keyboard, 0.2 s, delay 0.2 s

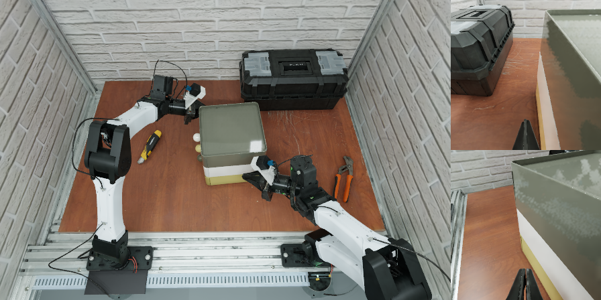R 56 763 353, -89 30 35, 38 4 93, 0. L -71 758 616, 95 31 9, 9 1 -100, 0. Camera 908, -1 86 51, 100 2 0

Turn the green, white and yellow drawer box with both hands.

L> r1
